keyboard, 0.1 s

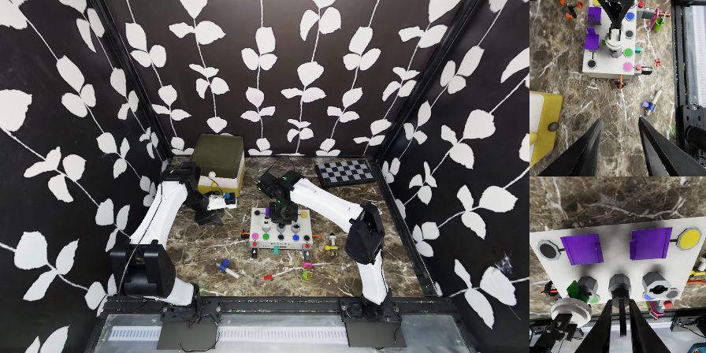R 74 752 388, 1 100 0, 99 -1 -11, 22. L -148 691 378, 50 86 2, 4 0 -100, 50. Camera 886, 1 77 63, 100 -1 0

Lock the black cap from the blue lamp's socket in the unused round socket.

R> d2 r6 s2 k1
